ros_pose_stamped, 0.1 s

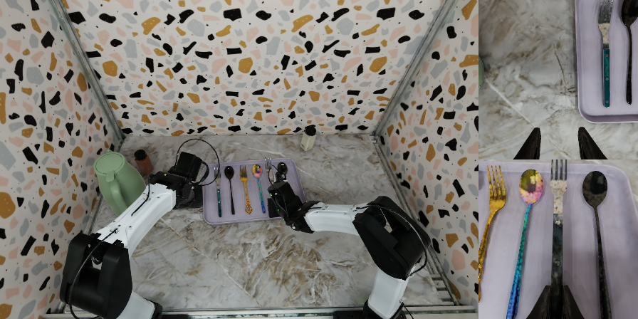R 385 -83 36, 70 8 -71, 11 -99 -1, 11. L 339 217 124, 40 3 -92, 7 -100 -1, 39. Camera -111 68 875, 64 -2 -77, -2 -100 0
right_pose: {position: {x: 0.3853, y: -0.0827, z: 0.0358}, orientation: {x: -0.924, y: -0.048, z: -0.379, w: 0.026}}
right_gripper: {position: 0.0107}
left_pose: {position: {x: 0.3395, y: 0.2173, z: 0.1240}, orientation: {x: -0.978, y: -0.032, z: -0.205, w: 0.010}}
left_gripper: {position: 0.0394}

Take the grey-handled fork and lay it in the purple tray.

right_pose: {position: {x: 0.3771, y: -0.0903, z: 0.0159}, orientation: {x: -0.933, y: -0.048, z: -0.356, w: 0.015}}
right_gripper: {position: 0.0000}
left_pose: {position: {x: 0.3409, y: 0.2170, z: 0.1256}, orientation: {x: -0.978, y: -0.033, z: -0.205, w: 0.009}}
left_gripper: {position: 0.0397}
